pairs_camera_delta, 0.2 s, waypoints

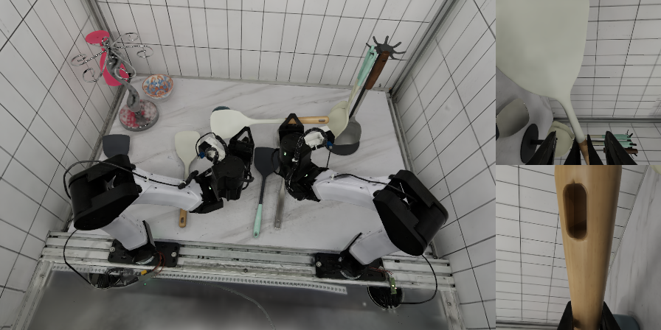R 133 -134 839, 13 -81 57, 17 58 80, 19. L -5 -83 808, 22 -82 53, 5 -53 -84, 44. Camera 867, 3 -51 -86

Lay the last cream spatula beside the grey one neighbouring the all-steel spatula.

R: position x=-8 y=-8 z=-9 rotation rx=+3.9 ry=-5.2 rz=+5.6 grip=-19 | L: position x=+0 y=-3 z=+0 rotation rx=+1.0 ry=+0.1 rz=-0.5 grip=+1
